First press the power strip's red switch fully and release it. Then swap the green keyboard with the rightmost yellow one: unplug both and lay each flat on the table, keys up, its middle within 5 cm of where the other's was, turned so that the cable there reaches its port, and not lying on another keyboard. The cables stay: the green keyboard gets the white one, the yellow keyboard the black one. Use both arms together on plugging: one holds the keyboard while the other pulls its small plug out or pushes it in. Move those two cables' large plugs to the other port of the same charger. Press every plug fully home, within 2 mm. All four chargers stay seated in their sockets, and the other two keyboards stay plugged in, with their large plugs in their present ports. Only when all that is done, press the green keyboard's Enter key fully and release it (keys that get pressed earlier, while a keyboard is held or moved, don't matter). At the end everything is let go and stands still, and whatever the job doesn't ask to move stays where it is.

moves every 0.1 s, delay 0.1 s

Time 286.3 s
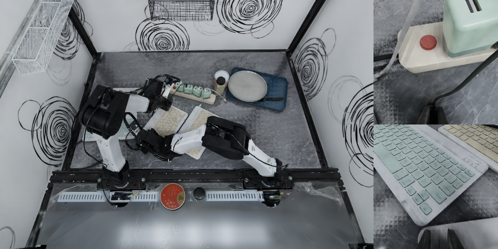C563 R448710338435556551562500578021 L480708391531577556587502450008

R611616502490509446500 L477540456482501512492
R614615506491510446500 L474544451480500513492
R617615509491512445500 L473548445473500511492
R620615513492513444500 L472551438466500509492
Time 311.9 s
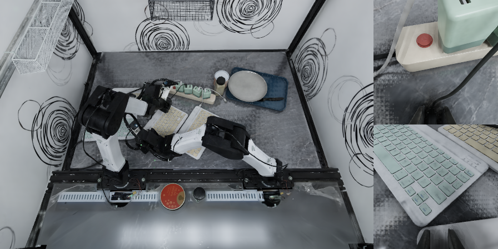C563 R448710338435556551562500578022 L480709390536572559586500448020

R504504499499500497500 L499494500
R501494500500500499500 L499488500
R504472496501501503500 L499463499504500498500
R508450493502501506500 L500438499508500496500
R521439484502501507500 L494422493511502495500
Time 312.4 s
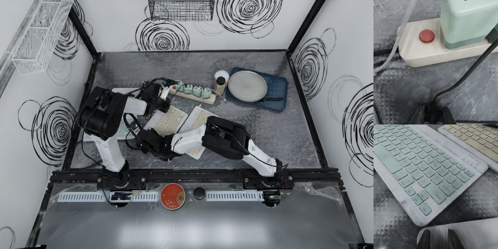C563 R449710338436557551562500578022 L478706389534574558586500449020

R527429477503502509500 L488417489512503494500
R529420476505504514500 L475437482506506496500
R528412474506506518500 L468460475498510499500
R534409488506513522500 L459484474490517507506
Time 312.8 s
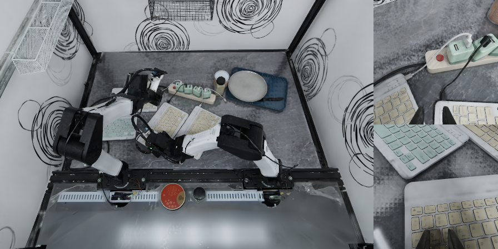C563 R466708331444566551562493578022 L470684386536568564587501451020

R541410502506520523500 L454494476486524512506
R551415519505528524500 L447492481485532518509
R558423528504532522500 L442494481484539523507
R566429533503534522500 L443500474481545524510
